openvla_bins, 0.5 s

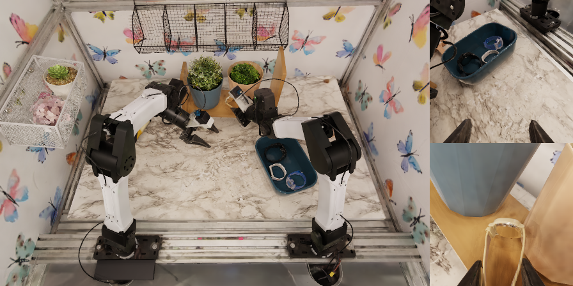R 86 -142 1006, -51 -35 79, 70 -70 14, 36. L -16 -19 855, 81 52 26, -42 83 -36, 55. Camera 883, -2 -55 -83

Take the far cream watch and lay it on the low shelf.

122 126 138 128 128 128 90 128 128 128 128 128 128 162
